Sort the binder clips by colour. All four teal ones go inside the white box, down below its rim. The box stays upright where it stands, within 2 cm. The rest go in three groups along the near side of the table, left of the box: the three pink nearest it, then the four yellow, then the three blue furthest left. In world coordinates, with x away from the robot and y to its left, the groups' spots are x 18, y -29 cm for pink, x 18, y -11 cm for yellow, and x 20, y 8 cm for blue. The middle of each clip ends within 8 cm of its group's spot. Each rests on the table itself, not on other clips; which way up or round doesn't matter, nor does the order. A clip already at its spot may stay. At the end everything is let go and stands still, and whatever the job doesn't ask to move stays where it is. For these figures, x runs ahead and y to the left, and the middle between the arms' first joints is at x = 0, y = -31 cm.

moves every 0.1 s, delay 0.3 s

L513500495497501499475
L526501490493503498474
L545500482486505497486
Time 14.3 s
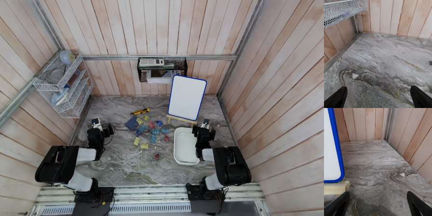C551 R573702374539532586592490462095 L398703376476530592597500525094

L554499476481505496500
L555502473474505496500
L551508470469505497500
L544516466464504499500
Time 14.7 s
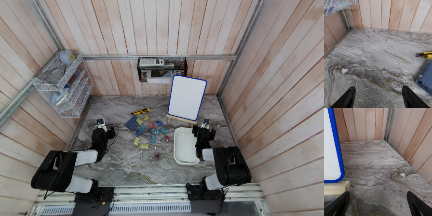C551 R573702374539532586592490462095 L410702372484537591599500517069

L541520463462505501500
L541519461462505502500
L543520461461506503500
L546519459461507504500
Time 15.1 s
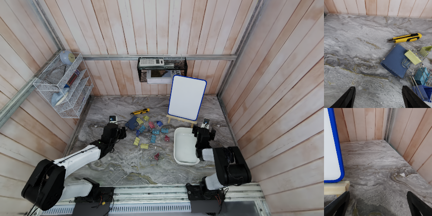C551 R573702374539532586592490462095 L431699367498558581600498504069

L549515458462508504500
L550512456465507505500
L550510456467507505500
L539508460473504505500
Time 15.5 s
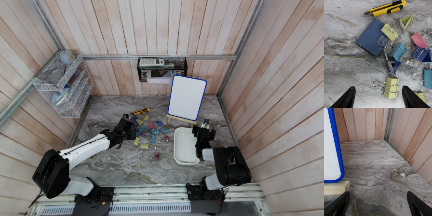C551 R573702374539532586592490462095 L449701360504582558600499494069

L528507466478502505500
L510505475485499505500
L499503483491498504500
L494501489494498504500
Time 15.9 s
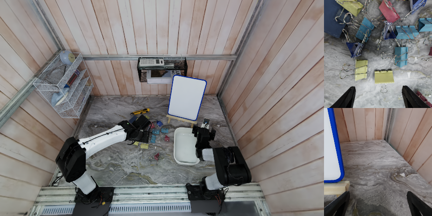C551 R573702374539532586592490462095 L469702351507594533599499483069

L494500492496498503500
L495500494497499502500
L497499496498499502500
L498499497
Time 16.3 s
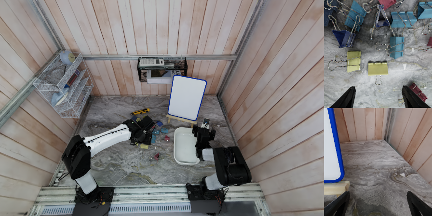C551 R573702374539532586592490462095 L471703347505596526599500483069

L499499498
hold
hold
hold
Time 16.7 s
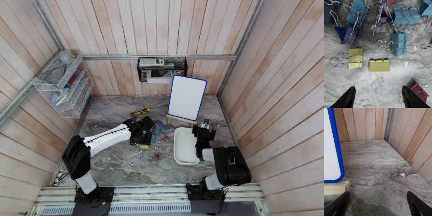C551 R573702374539532586592490462095 L470703346503597524599501484069

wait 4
L503512503500498500500
L506525505500496500500
L506537505500496500500
L503543503501497500500
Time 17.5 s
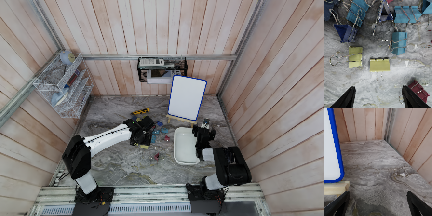C551 R573702374539532586592490462095 L470703345502597523599502484069

L500539501
L500531502503499498500
L501522503503499498500
L500518503503499498500
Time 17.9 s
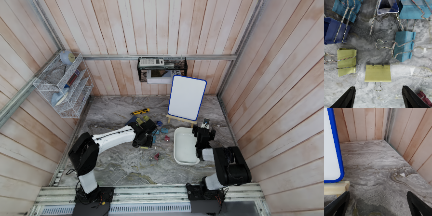C551 R573702374539532586592490462095 L471714345500598521599503487069

L500514503
L498513501
L497509500501500500460
L496507499501500501460
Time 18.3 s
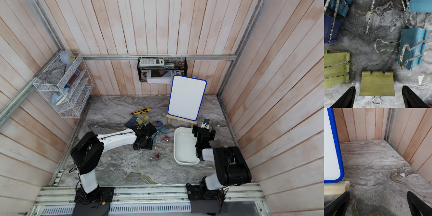C551 R573702374539532586592490462095 L471720346501597522599501488069

L496506499501500501460
L495506499500500501460
L495506499500500501460
L495506499500500501460
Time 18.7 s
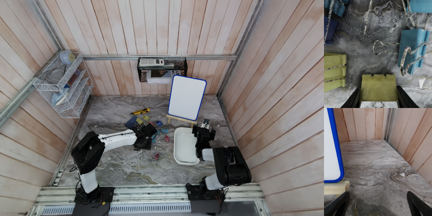C551 R573702374539532586592490462095 L471721346502597523599501488049

L494493497
L493480495
L492464494
L492448495
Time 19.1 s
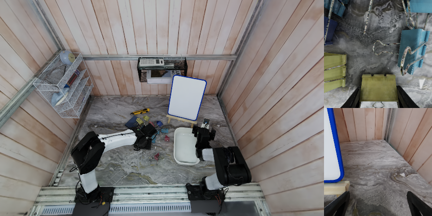C551 R573702374539532586592490462095 L471721346502597523599500488049

L491442494
L488445491503500498490
L481460484
L478471480
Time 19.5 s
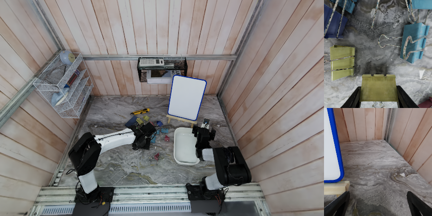C551 R573702374539532586592490462095 L469717344500598521599503488049

L483482485
L487490489
L493493494
L494494496
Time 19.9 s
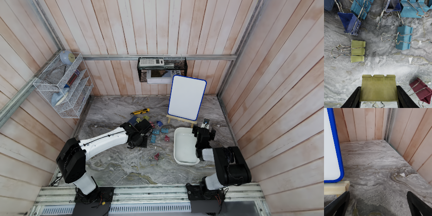C551 R573702374539532586592490462095 L466704341503597524599500488049

L495493497
L495493497
L496493498
L498495499
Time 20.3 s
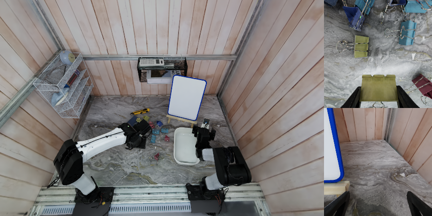C551 R573702374539532586592490462095 L465703340502597523599501488049

L499497500
hold
hold
hold
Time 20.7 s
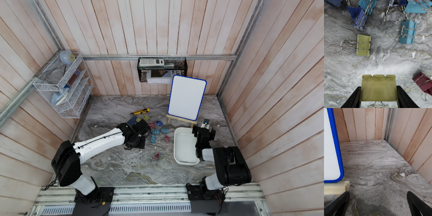C551 R573702374539532586592490462095 L464701339502597524599501488049

hold
R488496489497495501460 L491501492
R476493478493489503460 L482501483
R463490472489482504468 L468504470
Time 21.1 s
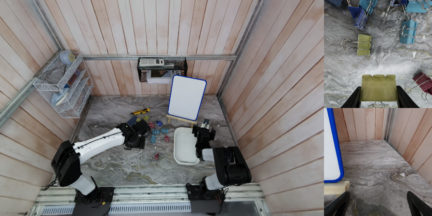C551 R573702374539532586592490462095 L464701339502597524599501488049

R455494471484476505489 L462505465
R454508474477472504494 L468522471
R454516477473470503500 L479539481
R454513481473469501500 L493547494
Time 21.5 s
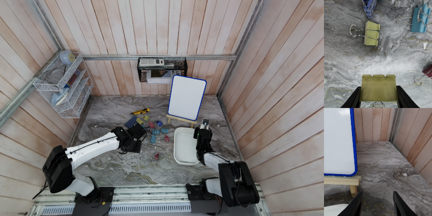C551 R567695369529534589596491472048 L456703332501597523599502488049

R453511482474467500500 L502545503
R454508483475467499500 L509531509504500496490
R455506483476466498500 L509524510504500496490
R455507484477466496500 L507513508503500497525
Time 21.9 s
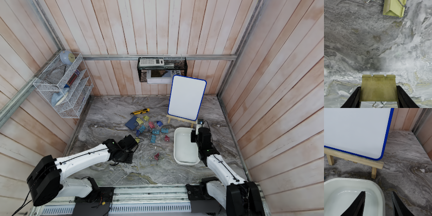C551 R556696364508551586600492495045 L446713323498598520599504488049

R456507483477466495500 L505507506502500497525
R457506484479466493500 L504504505502500498522
R458505485480466492500 L503504503
R459505486481467491500 L500487500
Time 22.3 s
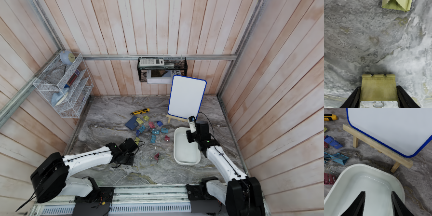C551 R543698361483571568595493530045 L446721323500597522599502488061

R460505486482467490500 L498470499
R460506487483467488500 L501452512501504499500
R460506487483467487500 L505440526502508500500
R457508489484468486500 L512456550502516500500
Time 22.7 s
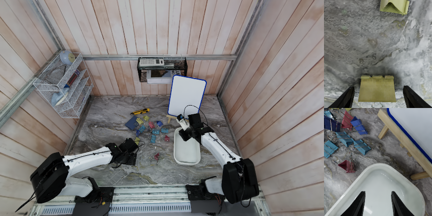C551 R531699360472584546580494559045 L447720323501597523599502488072

R457509490485469485500 L514477563501524502500
R463511490488474486500 L516499569499532503484
R470512491490479487500 L521505571501538501484
R486509490493487491500 L526501574504541496491
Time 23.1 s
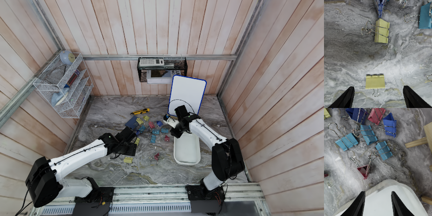C551 R516701361472593524557496582045 L450702335506595530598500482072

R497504490495493494500 L529497577506543493500
R504500491497497496500 L530497579506543491500
R503498493497498497500 L531498579506544491500
R502498494498498498500 L530500577505541491500
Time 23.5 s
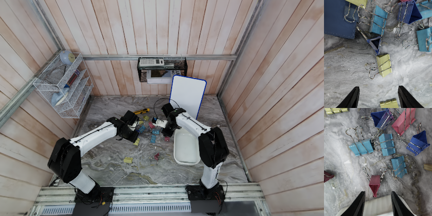C551 R506705361477597511539498592045 L452704357509596526589504454057

R501497495498498498500 L528502572503539492500
R500497496 L523503556501531493500
R499498498 L518505541498524494500
R499500498 L511507516496516496500
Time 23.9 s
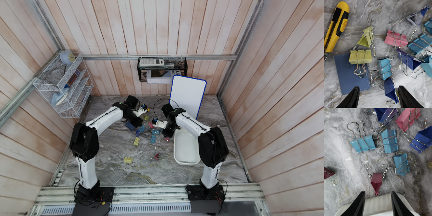C551 R507706360479597509538499593045 L460703385524593526566504425057

L507507502495511496500
L503509493494507496500
L503507496496504496500
L504506501498503495500
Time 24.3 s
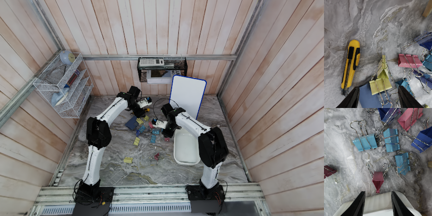C551 R507705359480598508536500593045 L465702400531592523550505413057

L504505502498502495500
L503506503498502496500
L503505503499501497500
L502503502
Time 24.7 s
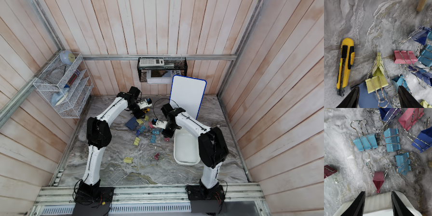C551 R507705359480598508536500593045 L465703398532593519547502412057

hold
hold
hold
hold
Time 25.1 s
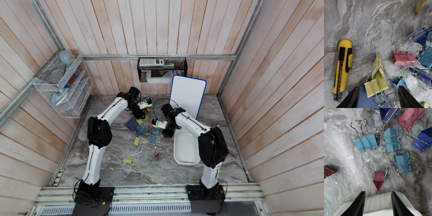C551 R507705359480598508536500593045 L465704398535592517546499411057

R496512503 L503511504
R492523506500502501500 L505522508
R492530505 L505530506
R496533501 L503537502499499501500
R500527498 L502532498
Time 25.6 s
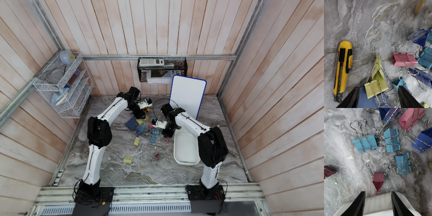C551 R506706359480598508536499593045 L466704399536591518545500411057

R500520498 L502523499
R500515499 L503515501
R501513498 L502512500
R502510497 L502508499
